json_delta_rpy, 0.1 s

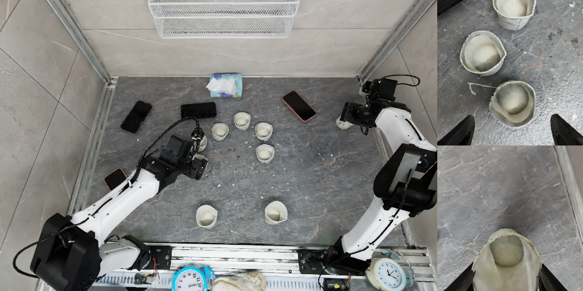R 507 -447 74, 47 -14 -87, -28 -96 0, 57. L 312 144 87, 46 -24 -86, -47 -88 0, 80. Camera 23 36 842, 42 3 -91, 2 -100 -2

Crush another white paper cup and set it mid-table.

{"right": {"rotation": {"roll": -0.1, "pitch": 0.1, "yaw": 0.1}, "grip": 0.57}, "left": {"position": {"x": -0.4, "y": -0.2, "z": -0.8}, "rotation": {"roll": 0.1, "pitch": 0.3, "yaw": 0.0}, "grip": 0.88}}
